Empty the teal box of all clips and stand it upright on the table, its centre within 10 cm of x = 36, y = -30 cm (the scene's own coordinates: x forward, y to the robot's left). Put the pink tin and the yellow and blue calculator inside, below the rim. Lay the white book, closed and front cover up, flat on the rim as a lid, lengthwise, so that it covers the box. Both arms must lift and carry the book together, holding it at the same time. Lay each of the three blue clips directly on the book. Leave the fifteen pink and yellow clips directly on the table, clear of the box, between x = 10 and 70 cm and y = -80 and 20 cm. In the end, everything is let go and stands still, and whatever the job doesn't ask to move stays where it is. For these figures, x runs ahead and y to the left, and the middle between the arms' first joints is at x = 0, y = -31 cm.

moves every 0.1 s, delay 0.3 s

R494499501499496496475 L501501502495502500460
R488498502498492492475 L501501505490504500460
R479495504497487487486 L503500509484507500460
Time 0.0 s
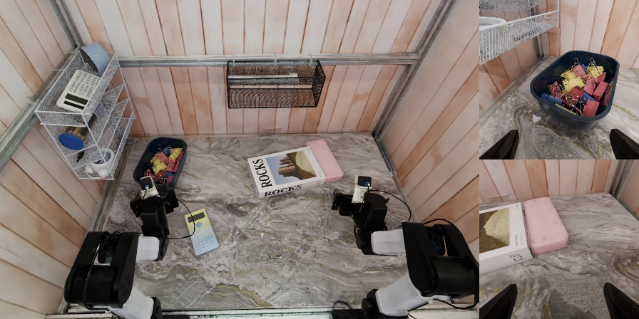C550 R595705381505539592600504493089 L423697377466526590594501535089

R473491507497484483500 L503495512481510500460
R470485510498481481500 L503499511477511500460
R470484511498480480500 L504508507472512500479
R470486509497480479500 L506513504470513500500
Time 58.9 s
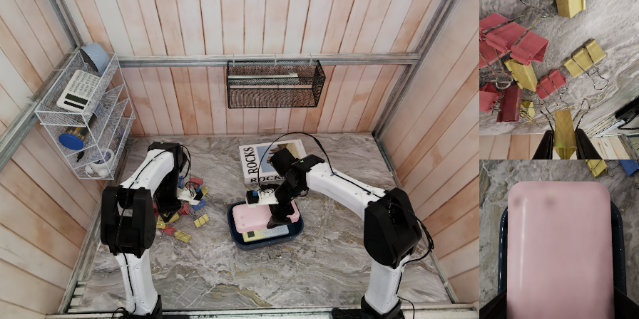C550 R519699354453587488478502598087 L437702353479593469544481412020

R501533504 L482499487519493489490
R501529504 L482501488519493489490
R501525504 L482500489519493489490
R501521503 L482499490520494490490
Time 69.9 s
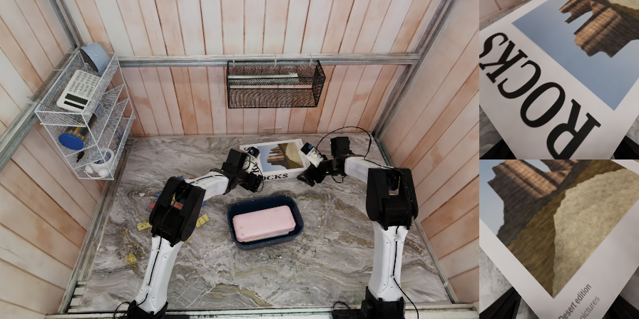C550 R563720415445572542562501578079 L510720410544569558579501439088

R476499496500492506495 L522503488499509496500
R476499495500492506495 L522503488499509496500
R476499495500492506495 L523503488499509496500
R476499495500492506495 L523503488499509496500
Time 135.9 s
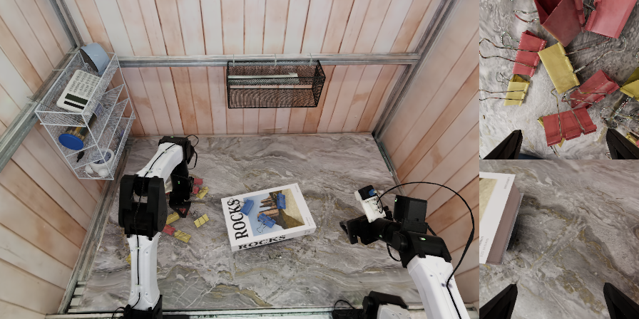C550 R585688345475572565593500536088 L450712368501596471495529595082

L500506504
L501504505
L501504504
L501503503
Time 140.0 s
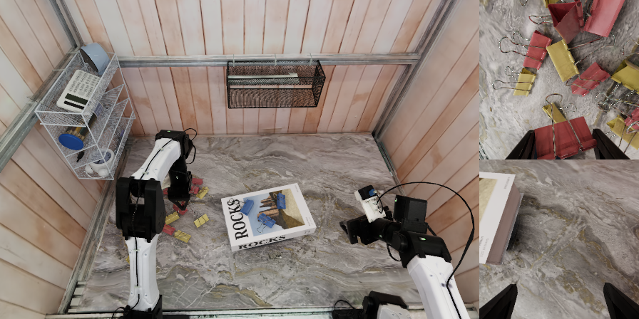C550 R585688345475572565593500536088 L450704369502597474494526596054

L499493500
hold
L500503500
L500503500
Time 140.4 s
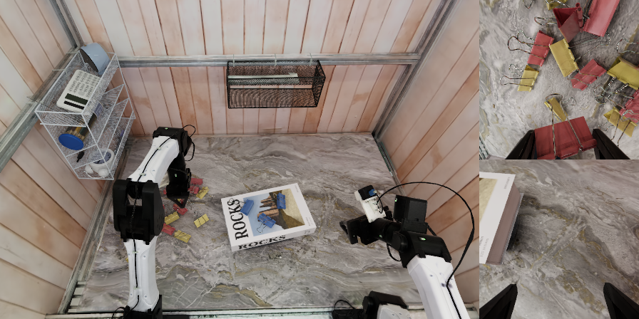C550 R585688345475572565593500536088 L450699369502597477494523597054

L500503500
L499503500
L500503500
L500503500
L500503500
L499503500
L499503500
L500502500
L500502501
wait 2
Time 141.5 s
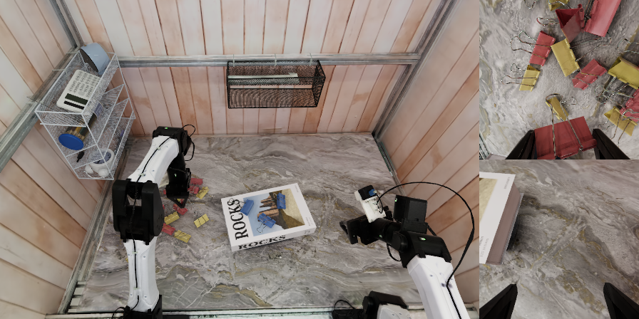C550 R585688345475572565593500536088 L450699368502597477494524597054

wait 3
L498501506501505503490
L497501512502508507490
L495501522503514512490
L495502527504518515490
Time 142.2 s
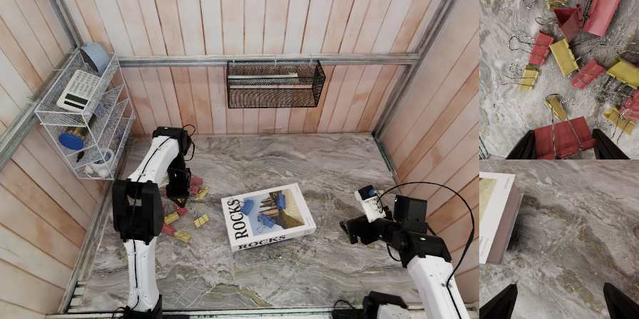C550 R585688345475572565593500536088 L450699368502597477494523597054

L494503527503521517490
L491502524502522519490
L488500525502522520490
L487500525501522521490
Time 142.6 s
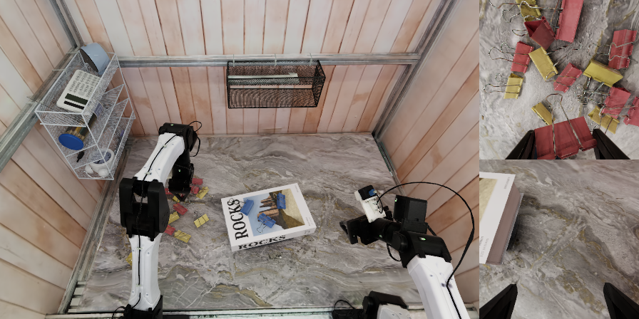C550 R585688345475572565593500536088 L450700376490598483502517599054

L487500525501522521490
L487499525501523522490
L487499525501523522490
L488498529503523522490
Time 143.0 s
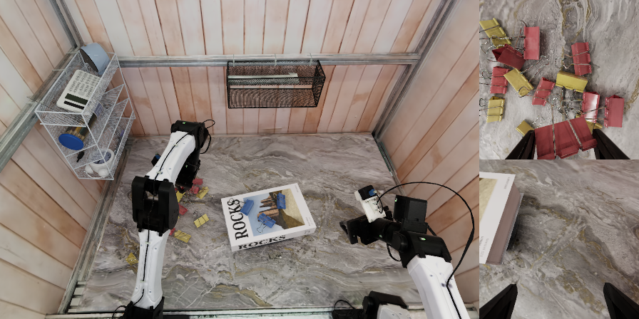C550 R585688345475572565593500536088 L449700384474596492516513598054

L489498534505523521490
L490499537506523521490
L491500539506523521490
L491502539505523522490
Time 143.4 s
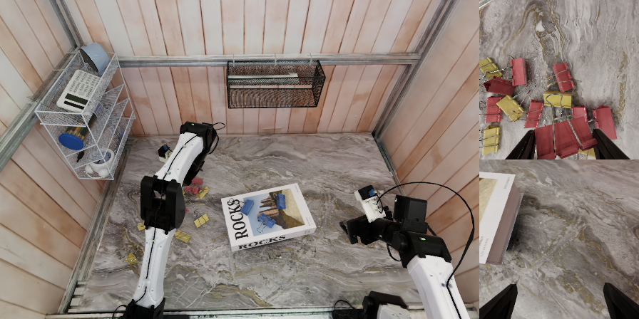C550 R585688345475572565593500536088 L446701391454589502535516592054

L492502539505523522490
L493501540506523522490
L495504539507520519490
L496502539508517516490
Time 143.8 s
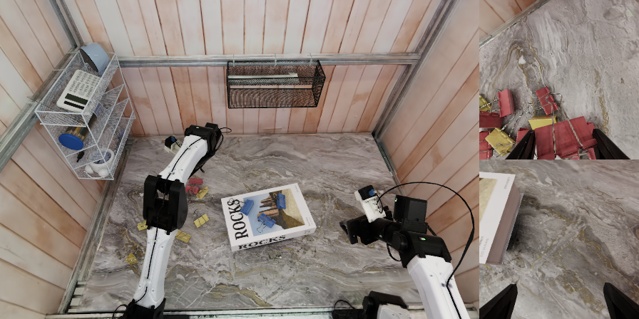C550 R585688345475572565593500536088 L443701400441579517550520584054

L498505537509512511490
L498511533508507508490
L498519528506504505490
L497529523503503504490
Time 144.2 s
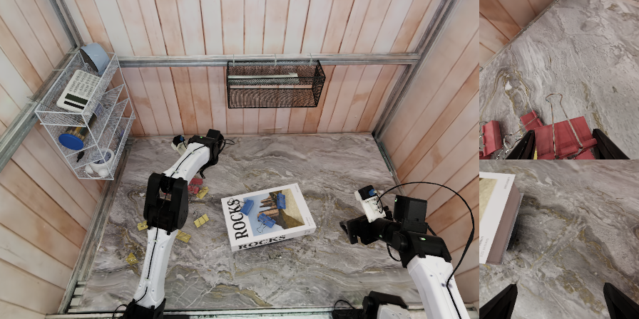C550 R585688345475572565593500536088 L441707407434569528561528574054

L498527518503502503490
L498520516504501503490
L498514512503501502514
L498515509501501502512
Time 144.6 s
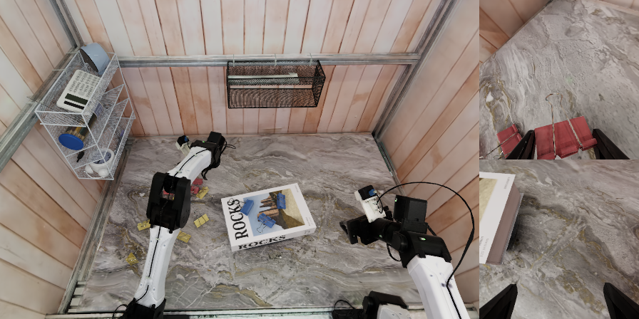C550 R585688345475572565593500536088 L442713413433566533564528572054

L498515506500501501510
L498511505
L498506505
L498502506
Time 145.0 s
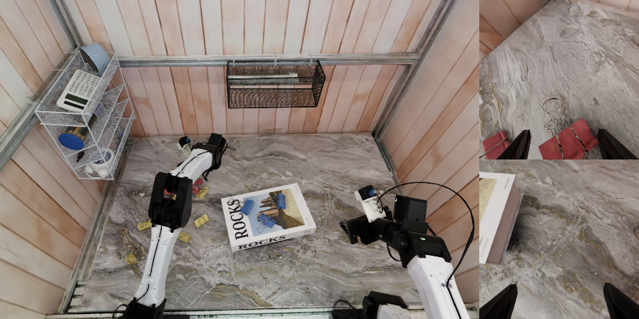C550 R585688345475572565593500536088 L442715415432564536564527572065

L498493505
L498484505
L498472504
L498463504
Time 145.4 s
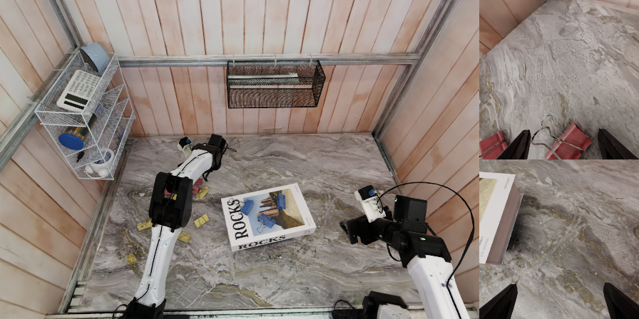C550 R585688345475572565593500536088 L442716415432564535564527572065

L498462497500503499523
L497463489499505498523
L496464479498508496513
L497462475499511493500
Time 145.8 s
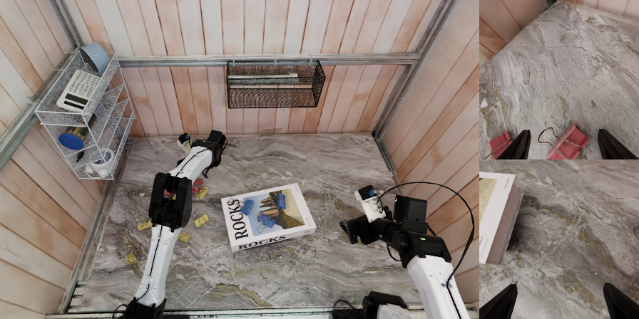C550 R585688345475572565593500536088 L442711416432564536564528572071

L499463476501513491500
L501465479502514490500
L503469481502514490500
L504472481502515490500
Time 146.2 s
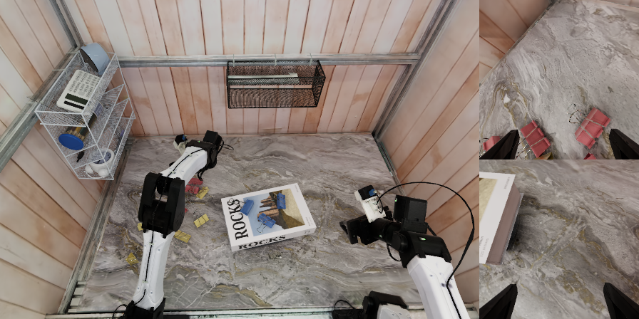C550 R585688345475572565593500536088 L440705406436569534569532565088

L504473479501515490500
L504473478501515490500
L504472479501515490500
L504473478501515490500
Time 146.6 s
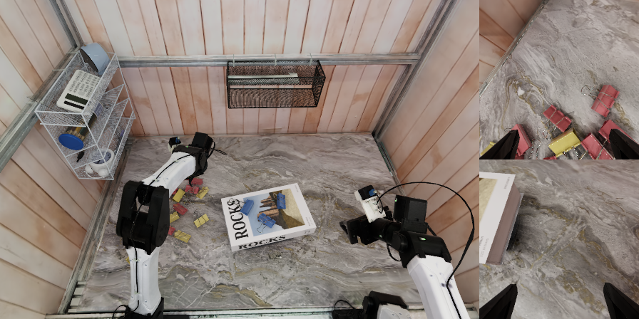C550 R585688345475572565593500536088 L439699395446575539579528555088

L504474477500516490500
L504475476500516490500
L504475474499516491500
L504477472498516491500
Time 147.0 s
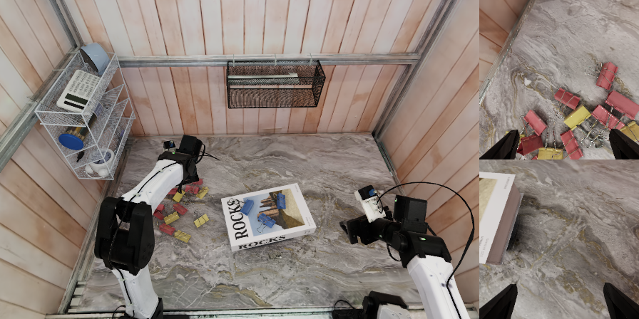C550 R585688345475572565593500536088 L438693386458581542587523544088

L504478470497516491500
L504479469497516491500
L505480468497517491500
L505481469497517491500
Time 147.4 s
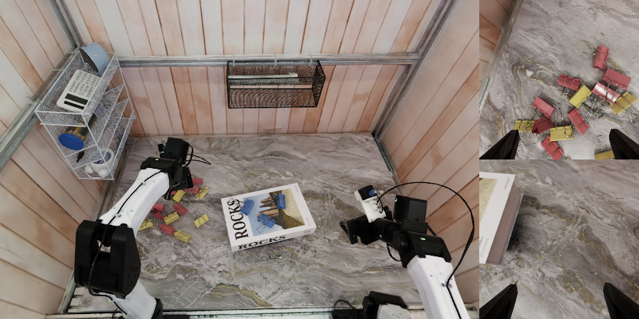C550 R585688345475572565593500536088 L438687376470585544593516532088

L506485478498513493500
L506487481499512494500
L507489483499511494500
L505488483499510494500
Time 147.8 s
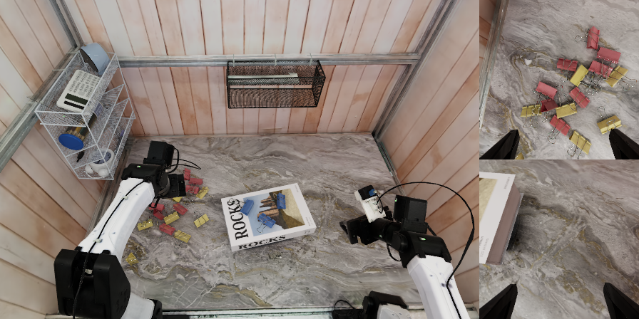C550 R585688345475572565593500536088 L437683368481588543597511521088

L504486485500509495500
L505488491502508496500
L504489493502507496500
L504489494503506496500
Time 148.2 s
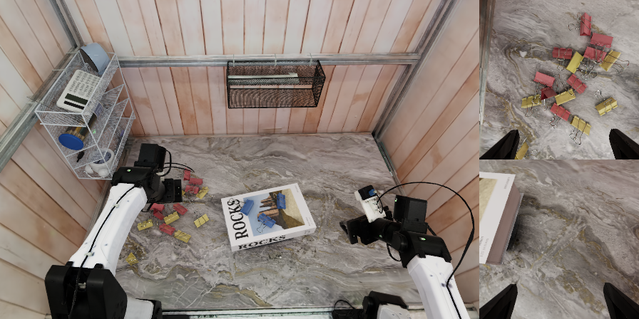C550 R585688345475572565593500536088 L437680361489591540599506512088

L503489493502506496500
L504488493503506496500
L504488493503506497500
L504488495503505497500
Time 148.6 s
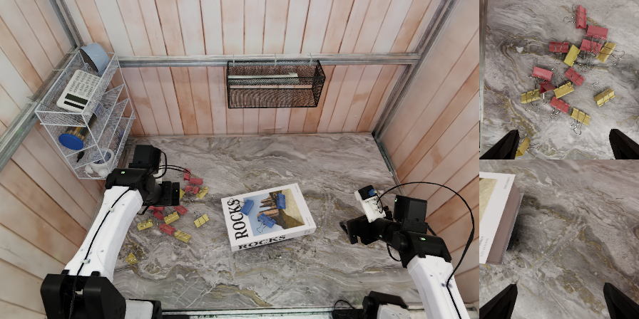C550 R585688345475572565593500536088 L437679358493592539600504507088

L504490498503504497500
L503491500503503498500
L503491502504503498500
L503490503505503498500
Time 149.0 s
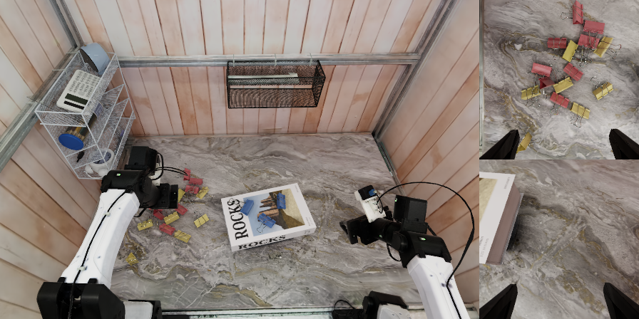C550 R585688345475572565593500536088 L437678355495592538600503504088

L503490504505502498500
L502491504505502498500
L502493505504501499500
L501495505503501499500
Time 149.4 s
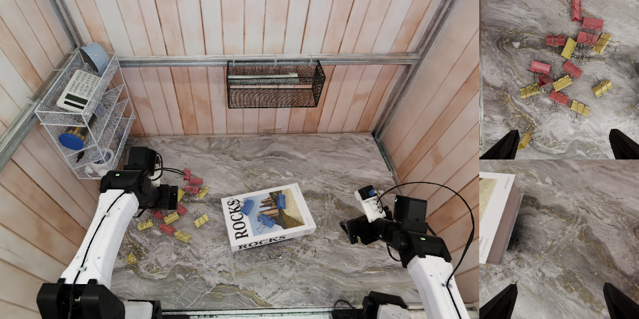C550 R585688345475572565593500536088 L437678354496593537600502503088

L501496504
L500497504
L500497503
L499497502
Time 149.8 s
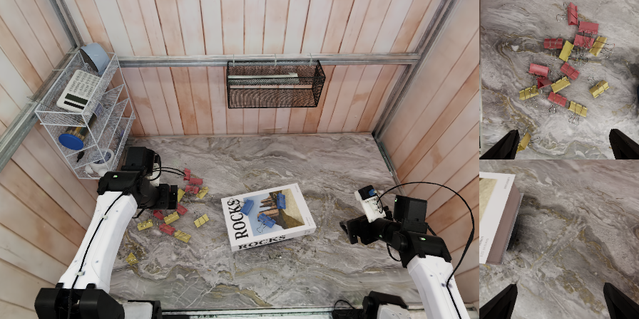C550 R585688345475572565593500536088 L438677355499592540600501502088

L500498501
hold
hold
hold
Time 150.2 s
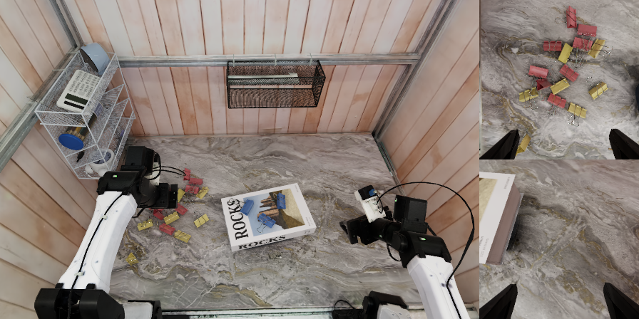C550 R585688345475572565593500536088 L438676355499591541600500501088

hold
hold
hold
hold
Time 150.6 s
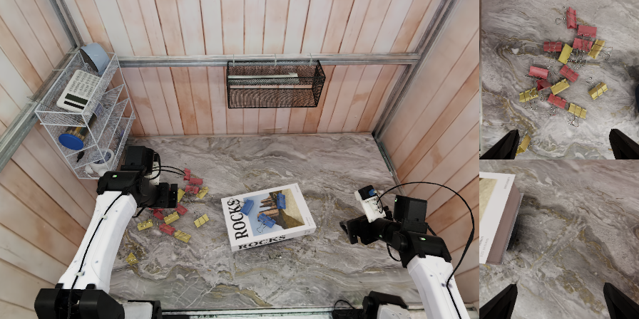C550 R585688345475572565593500536088 L438676355499591541600500501088

hold
hold
hold
hold
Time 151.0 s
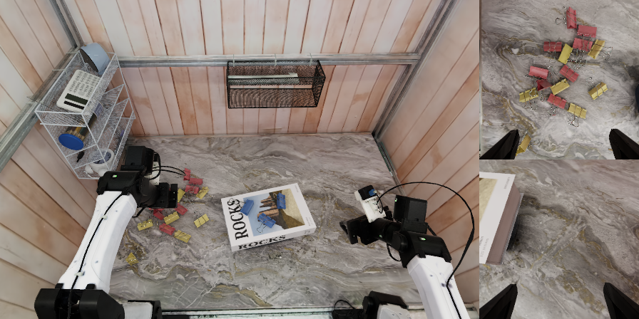C550 R585688345475572565593500536088 L438676355499591541600500501088

hold
hold
hold
hold
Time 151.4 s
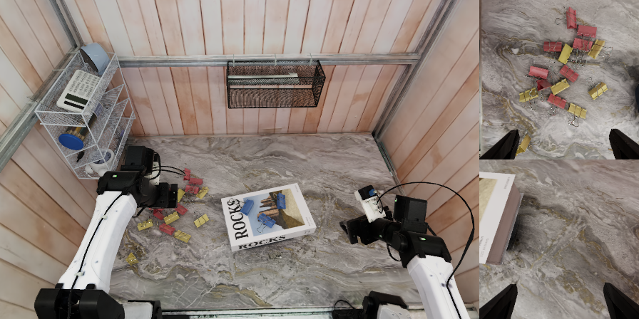C550 R585688345475572565593500536088 L438676355499591541600500501088

done
